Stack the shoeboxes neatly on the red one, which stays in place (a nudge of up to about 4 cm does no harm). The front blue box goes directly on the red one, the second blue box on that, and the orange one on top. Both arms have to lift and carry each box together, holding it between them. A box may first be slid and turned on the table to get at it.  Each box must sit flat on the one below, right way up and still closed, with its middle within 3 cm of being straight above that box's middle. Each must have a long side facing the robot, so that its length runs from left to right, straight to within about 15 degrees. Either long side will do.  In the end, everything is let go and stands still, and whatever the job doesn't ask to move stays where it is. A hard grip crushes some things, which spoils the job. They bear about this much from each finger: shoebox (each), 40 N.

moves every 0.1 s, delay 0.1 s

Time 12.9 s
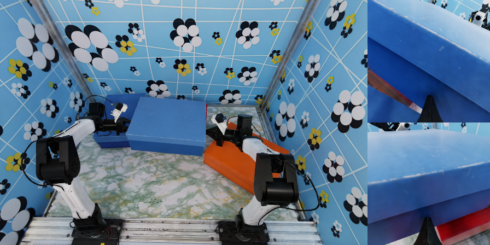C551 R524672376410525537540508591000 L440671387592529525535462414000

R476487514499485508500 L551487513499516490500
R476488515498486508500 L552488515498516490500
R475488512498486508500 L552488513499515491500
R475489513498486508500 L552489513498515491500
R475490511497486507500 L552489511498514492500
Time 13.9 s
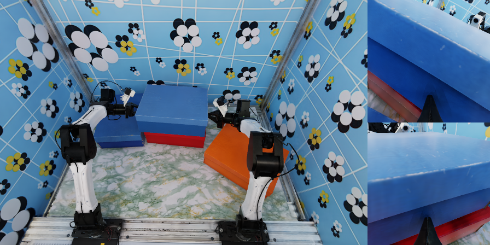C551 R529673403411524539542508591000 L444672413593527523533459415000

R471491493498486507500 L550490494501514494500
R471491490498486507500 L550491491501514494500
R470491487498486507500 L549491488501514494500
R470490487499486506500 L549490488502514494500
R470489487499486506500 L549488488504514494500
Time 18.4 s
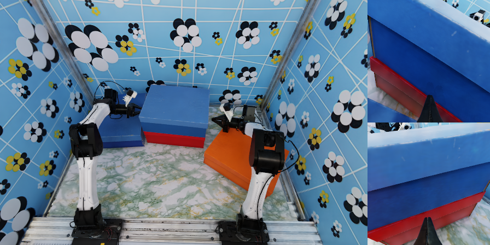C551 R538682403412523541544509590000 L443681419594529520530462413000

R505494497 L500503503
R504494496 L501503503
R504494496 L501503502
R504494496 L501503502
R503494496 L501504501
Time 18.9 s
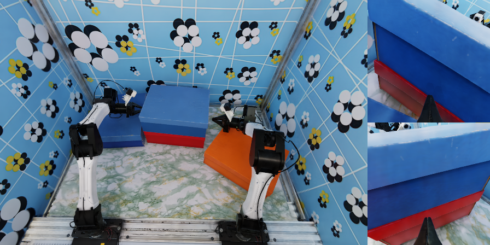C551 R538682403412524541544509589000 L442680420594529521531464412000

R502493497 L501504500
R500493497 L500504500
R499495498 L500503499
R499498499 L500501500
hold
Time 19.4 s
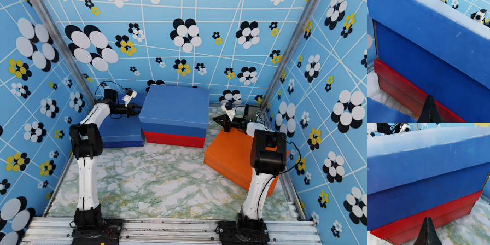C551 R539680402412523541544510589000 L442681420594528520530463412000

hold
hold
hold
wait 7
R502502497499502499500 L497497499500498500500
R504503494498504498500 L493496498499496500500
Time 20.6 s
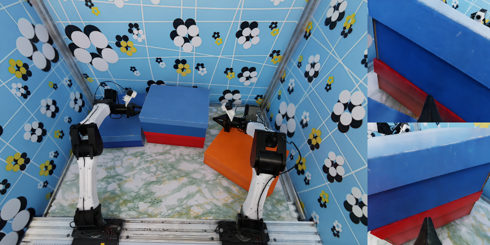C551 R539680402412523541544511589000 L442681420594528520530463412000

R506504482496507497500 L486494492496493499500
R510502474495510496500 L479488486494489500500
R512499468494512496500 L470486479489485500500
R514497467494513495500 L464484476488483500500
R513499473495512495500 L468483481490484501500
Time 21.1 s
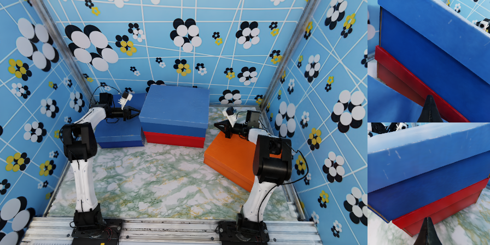C551 R540680389416528546552517584000 L435681413593527527537452421000

R507501473495512496500 L470482480491484501500
R502504471494512497500 L471480477492485501500
R499505471494512498500 L473480476492485501500
R490500473496511499500 L471478476493485502500
R483498476498510499500 L470479475492485502500
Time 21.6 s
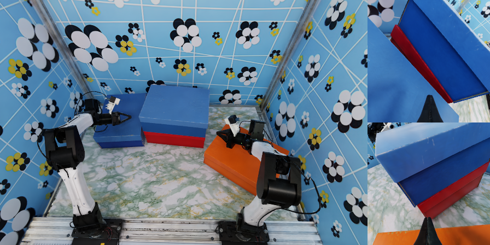C551 R541679377422533553561520577000 L424679404588530536547439436000

R478499479498509500500 L474483476492486502500
R475499482498509500500 L474485476491485502514
R474499484498509501500 L474488475490484501507
R475500485499509501500 L475489476490484501500
R474500485499510502500 L476489479490483501505
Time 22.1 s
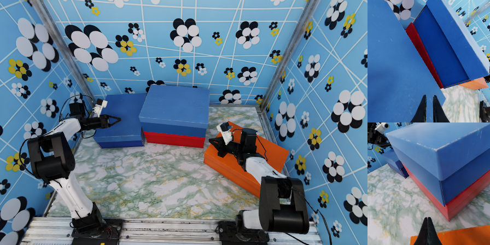C551 R529678365424533556564523573000 L414674396582534547556432452008

R474501485499511501500 L478490481490483502509
R477500487499511501500 L482492483491484502506
R477499488499511501500 L484495484491484502516
R477499489500512502500 L486497485491484501515
R474500486499512502500 L487498487492484501508
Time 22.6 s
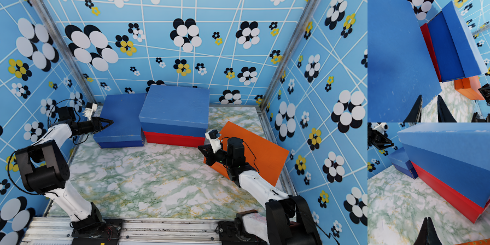C551 R513678354426533558567526570000 L406672388572540556561425474028

R474500485500512502500 L487498488492483502518
R475497487501512503500 L487497488493483502518
R476496487501512503500 L486497488492482502509
R486497495501512502500 L488497492495486503500
R486496495501511502500 L488498491495486503516
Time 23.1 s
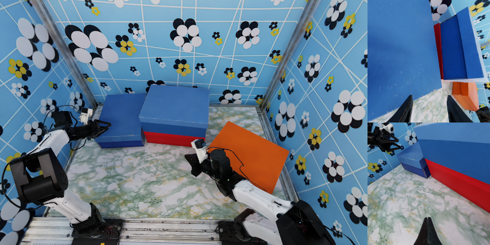C551 R500678343426533558567529569000 L404673384565545561562422493045

R482496493502511503500 L488500490494485503516
R475496487502509503500 L487501487492484502509
R471497486501508504500 L486498486492483502517
R472500490500509503500 L485499485491482502517
R471498491500509503500 L486502484490481501509
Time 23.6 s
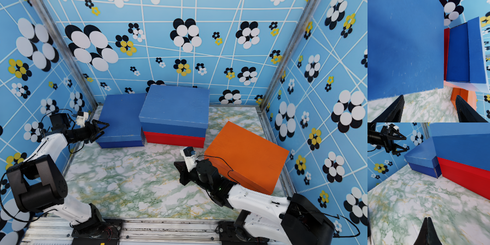C551 R488678334426532559567531567000 L401673381556551565561421509072

R468494492501508504500 L486503486490481501513
R465489494502508506500 L486504488490482501512
R463490494501507506500 L485504489491482502507
R472491498501507505500 L487503491493485502500
R472493497501507504500 L488504493493485502506
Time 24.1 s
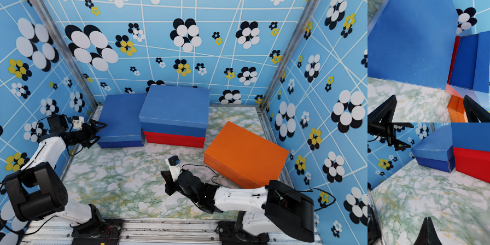C551 R474681326426535557567533567000 L397674377545558567556423529089

R470496495501506504500 L488504495493484502506
R463500489500505503500 L488504496493483502500
R471500493500505502500 L490503496495486502500
R471499494500505502500 L490504499494485502500
R469499493501505502500 L490506501492484502500
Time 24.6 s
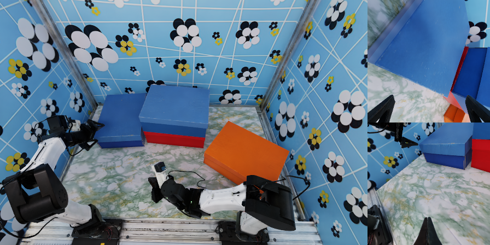C551 R461683320425536556566535567000 L394676377536564568549425544094

R466503490500504501500 L490507502492483502500
R466506488500503500500 L488509504490480501500
R469505490500504500500 L486511507488477501500
R478504495501504500500 L487508506491481501500
R483504496502503499500 L486507506491481501500
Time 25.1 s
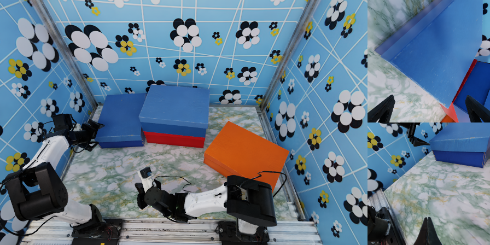C551 R448683314423535554564537567000 L393680378526572565539431561094

R486504498502502499500 L484507505490479501500
R489503500502503499500 L484509508488477501500
R492503501502503499500 L484511508487475501500
R497504502502503499500 L486508504490480502500
R498505504502504499500 L486507502490481502500
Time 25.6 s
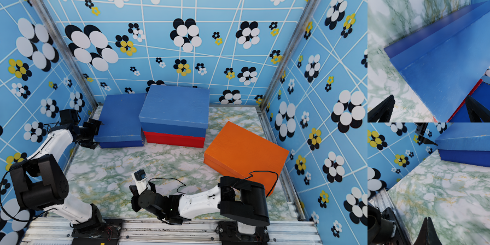C551 R444683312423535553563537568000 L390685382516580558522440577094

R498505504502504499500 L487505502491482502500
R498505504502504499500 L488505504492483502500
R498503503502503499500 L490505503493485503500
R499498502 L490505502493487503500
R499496502 L490502501495489503500
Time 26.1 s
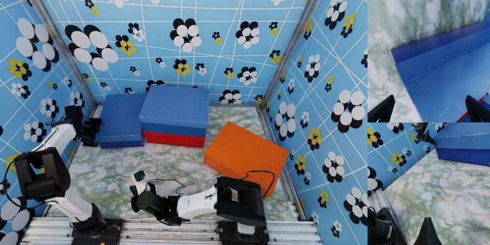C551 R444685312425536555566535567000 L388688384509586551507449586094

R499497501 L492500503497492504500
L494499503498494504500
L494498502499496504500
L494497501499497504500
L494497499499497505500
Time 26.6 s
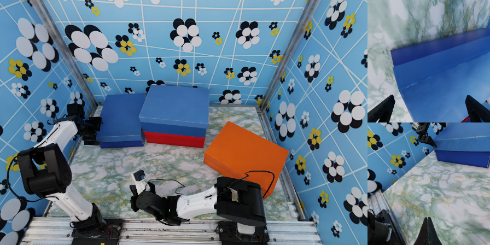C551 R443684313425535556566535566000 L387689386508587549503451587094

L495497499500497505500
L494498498500497505500
L494498498500497505500
L495498498500497504500
L497498499500498503500
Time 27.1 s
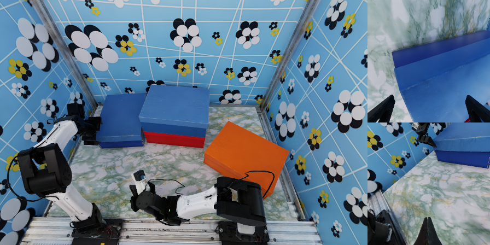C551 R443684313425535556566535566000 L386689386505587548502452587094

L499498499
L500497499
L500497499
L500497499
L501498499
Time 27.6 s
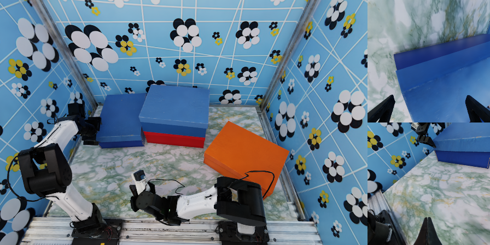C551 R443684313425535556566535566000 L385689386502588548502452588094

L501498499
hold
hold
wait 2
L499500502502501500500
L498500503504501500500
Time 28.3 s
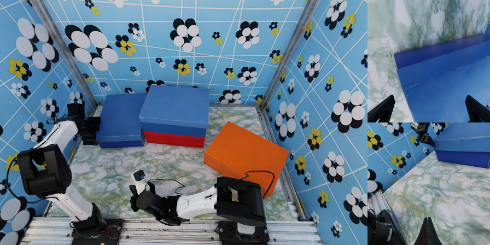C551 R443684313425535556566535567000 L386688386502587548502452587094

L498509501503501500500
L500516499501501500500
L501526490496500500500
L502531482491500499500
L502525485492500499500
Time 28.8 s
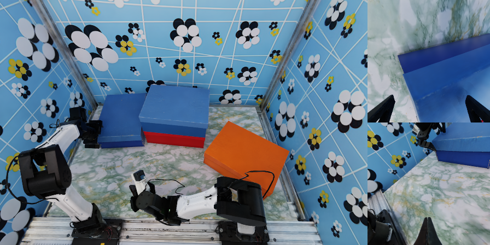C551 R443684313425535556566535567000 L386694384502588548502452588094

L503528480488500498500
L504537471483500497500
L505539470482500496500
L505541471482500496500
L505540467482501496500
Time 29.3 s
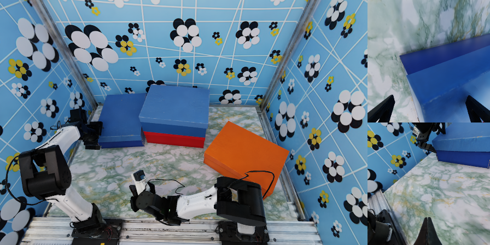C551 R443684313425535556566535567000 L386694383502587549502451587094

L505540464482501496500
L504539454481502496500
L504539444480502495500
L503539434478501495500
L504538438477500495500
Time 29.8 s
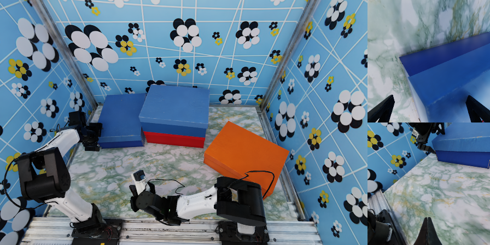C551 R443684313425535556566535567000 L386695381502585552504448585095

L504538437476500495500
L504537436476500494500
L503537432476499494500
L504537438475499494500
L505537439475499494500
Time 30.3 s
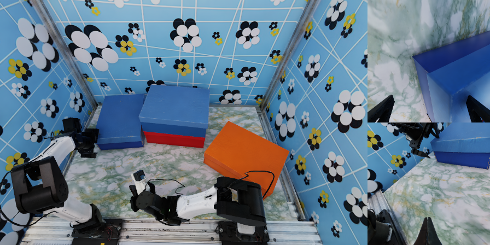C551 R443684313425535556566535567000 L384695372503585552505448585095

L505537439476499494500
L505536434476498494500
L505536432476498494500
L505535434476498494500
L506535436476499494500
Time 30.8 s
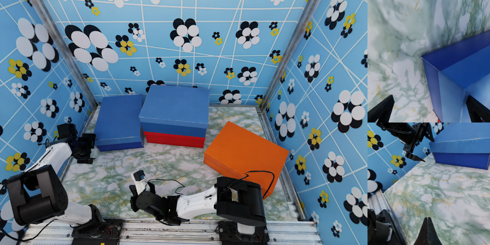C551 R443684313425535556566535567000 L383695364503586552505448585096

L506534436476499493500
L507534436477499493500
L506524445482500494500
L502506464492501498500
L499500472497502499500
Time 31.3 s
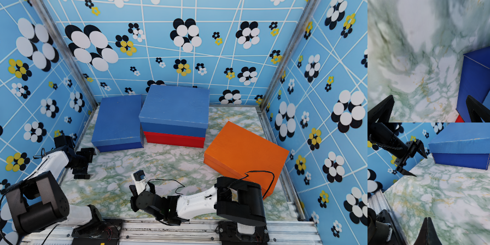C551 R443684313425535556566535567000 L384703346507593535500464593096

L500502473497502498500
L501504472496502497500
L503503473497503497500
L504502474498503496500
L505501475498503496500
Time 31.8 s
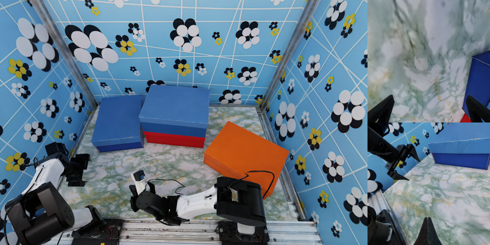C551 R443684313425535556566535567000 L381702337505593535500464593096

L505501476498503496500
L506502476498504496500
L505502475499503495500
L504502476499503495500
L504501480500502496500
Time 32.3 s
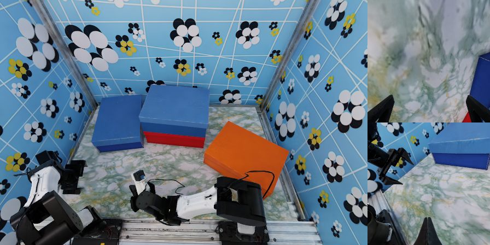C551 R443684313425535556566535567000 L379701328504593537499463593096

L505501485500502496500
L505496495503502496500
L504491504505502496500
L503480511507502497500
L502469515509503498500
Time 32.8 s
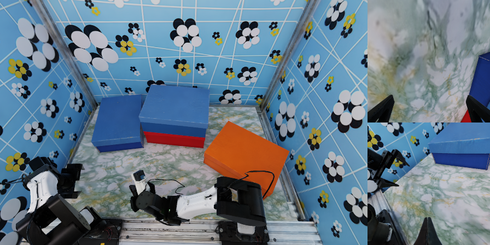C551 R443684313425535556566535567000 L379700326505592540499460592096

L499456514508502499500
L500450510506502499500
L499457507504501499500
L498466506503501500500
L501482502
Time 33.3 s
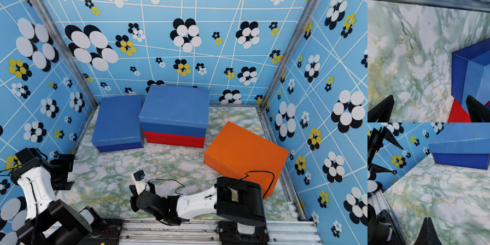C551 R443684313425535556566535567000 L376684331501587549503451587096

L502491501
L503496500500501497500
L503497500500501497500
L502496501
L502496501
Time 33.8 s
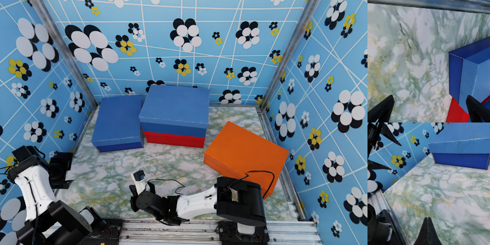C551 R443684313425535556566535567000 L376681331501587549503451587096

L501496502
L500498501
hold
hold
hold
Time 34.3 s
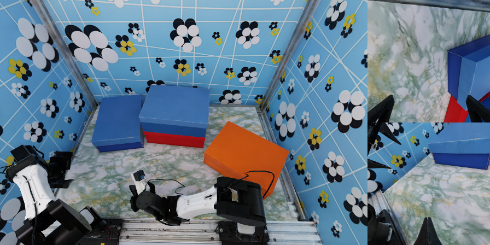C551 R443684313425535556566535567000 L377680332503587549502451587096

hold
hold
R498499503502498501500 L500499501502503502495
R496497507504497501500 L501498502504506503495
R496499517507497501500 L501498501507509505488
R497502527510497500500 L502498500509512507490
